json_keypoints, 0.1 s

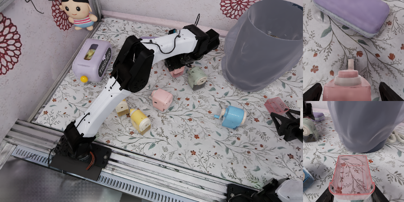R 298 -341 83, 78 51 -36, 54 -84 -2, 54. L 469 76 61, 44 43 -79, 70 -71 0, 81. Camera -134 -5 695, 50 16 -85, 28 -96 -2
{"right": {"points": [204.6, -402.8, 126.0, 278.6, -310.4, 84.1, 318.4, -372.3, 82.5]}, "left": {"points": [416.6, 24.0, 155.4, 504.7, 40.3, 61.0, 433.9, 112.0, 61.0]}}

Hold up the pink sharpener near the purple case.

{"right": {"points": [204.7, -402.8, 126.1, 284.3, -319.1, 84.1, 312.9, -363.8, 83.0]}, "left": {"points": [416.1, 26.0, 150.9, 498.1, 47.3, 55.4, 436.9, 109.2, 56.3]}}
